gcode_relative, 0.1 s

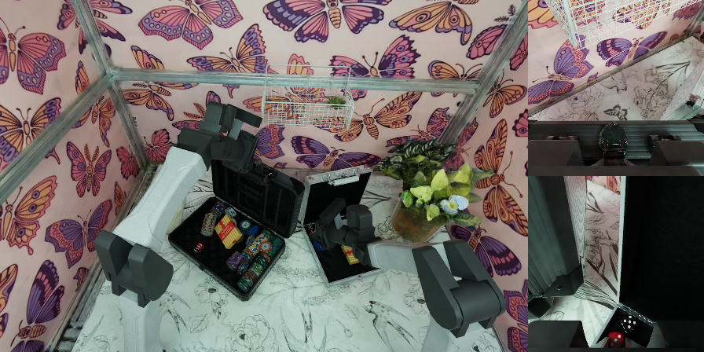R 420 -106 33, 57 67 -48, 76 -65 0, 19. L 472 117 281, 64 -43 -63, -55 -83 1, 19. Camera -82 47 822, 69 3 -72, 5 -100 2

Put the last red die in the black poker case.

T1 G91 G1 X0.0 Y0.0 Z0.0 A0.0 B0.0 C0.0 S8.6
T2 G91 G1 X0.0 Y0.0 Z0.0 A0.0 B0.0 C0.0 S0.0
